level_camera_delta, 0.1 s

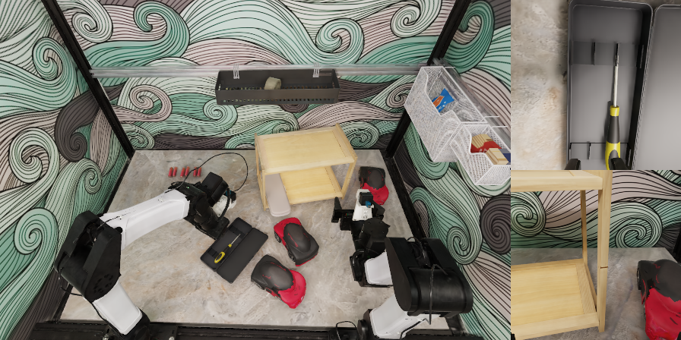R 283 719 490, 5 11 99, 100 -2 -5, 95. L -142 771 419, 18 98 12, 83 -8 -55, 20. Camera 859, -3 75 66, 100 4 0

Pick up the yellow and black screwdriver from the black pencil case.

L504500486488503503499
